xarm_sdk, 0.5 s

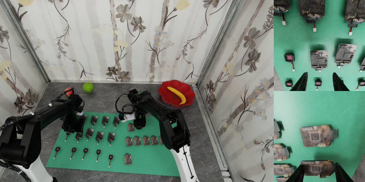R 385 -69 39, -3 1 -100, 100 5 -3, 51. L 310 272 60, 0 -1 -100, -2 -100 1, 45. Camera -99 -41 874, 67 -1 -74, 3 -100 4
right.set_servo_cartesian([384.6, -69.2, 39.2, -178.2, -0.8, 93.1])
right.set_gripper_position(461)
left.set_servo_cartesian([309.6, 272.3, 60.1, 179.3, 0.0, -1.4])
left.set_gripper_position(406)

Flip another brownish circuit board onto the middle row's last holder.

right.set_servo_cartesian([359.4, -59.9, 106.0, -174.6, -17.0, 72.3])
right.set_gripper_position(362)
left.set_servo_cartesian([290.2, 243.3, 114.4, 166.2, -17.9, -6.0])
left.set_gripper_position(747)
